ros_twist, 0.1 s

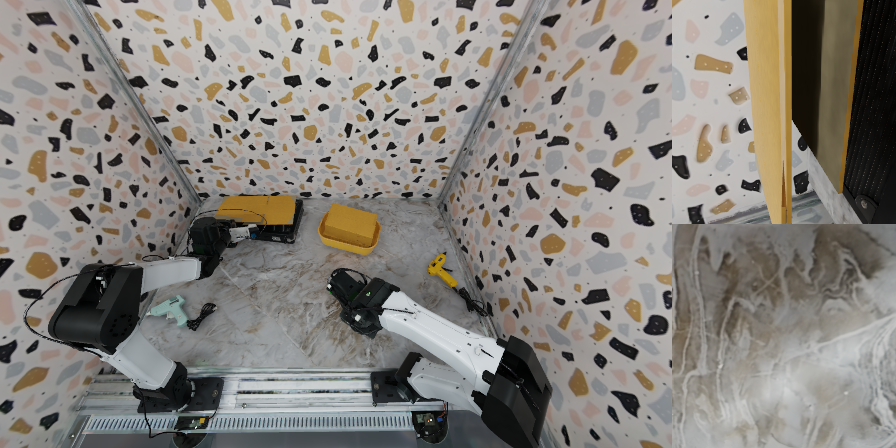R 148 -174 99, 14 0 -99, -57 -82 -8, 0. L 495 256 142, 94 1 -34, -34 1 -94, 1. Camera -62 -91 791, 64 -3 -77, -3 -100 2

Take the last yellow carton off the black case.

right_twist: {linear: {x: 0.000, y: 0.000, z: 0.000}, angular: {x: 0.00, y: 0.00, z: 0.00}}
right_gripper: {position: 0.000}
left_twist: {linear: {x: -0.170, y: -0.069, z: 0.022}, angular: {x: -0.02, y: 0.02, z: -0.15}}
left_gripper: {position: 0.000}
